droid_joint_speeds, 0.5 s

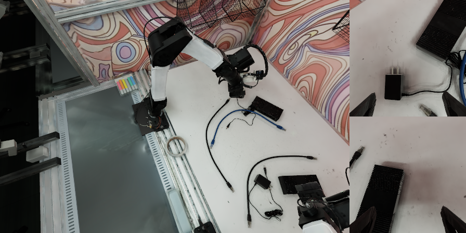R joints 5 89 46 -5 7 13, 394 -286 69, 66 -5 -75, -16 -99 -6, 91. L joints -8 97 57 -11 2 21, 426 236 74, 61 -12 -78, -42 -89 -19, 91. Camera -62 -102 710, 18 44 -88, 92 -38 0

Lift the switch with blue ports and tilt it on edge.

[0.17, 0.88, 1.51, -1.70, -0.16, 0.47, 0.00, -0.10, 1.11, 1.88, -1.32, 0.26, 0.59, 0.00]
